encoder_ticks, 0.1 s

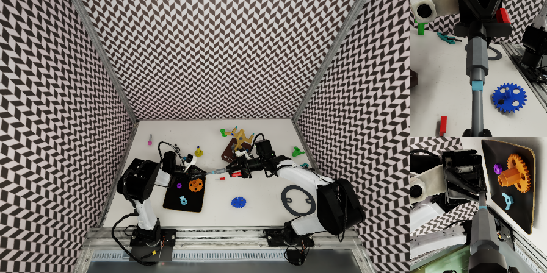R joints 20 84 49 -16 -63 56, 251 -48 168, -4 93 -36, -22 -36 -91, 37. L joints -13 105 31 55 82 6, 258 76 116, -10 -99 -5, -97 9 23, 9. Camera -120 56 881, 63 1 -78, 0 -100 -2
2279,3003,2603,1871,1327,2681,37,1903,3239,2396,2672,2985,2121,9

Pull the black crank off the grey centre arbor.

2280,3010,2604,1881,1352,2689,37,1903,3239,2396,2672,2985,2121,0
